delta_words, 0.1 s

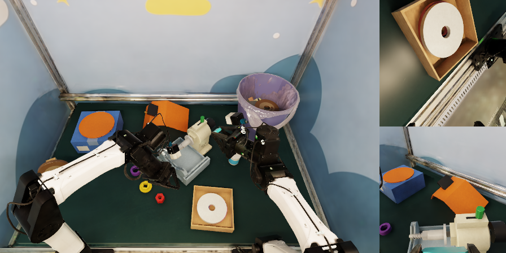R 110 595 476, -69 19 70, 72 5 69, 35. L -48 701 329, 60 76 -24, 66 -64 -40, 47. Camera 882, 1 76 64, 100 -2 0

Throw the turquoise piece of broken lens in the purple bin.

R right 33 up 20 away 28 tipnear 3 cw 10 tipright 1 close 35 L right 23 down 21 away 7 tipaway 5 cw 2 tipleft 8 open 6
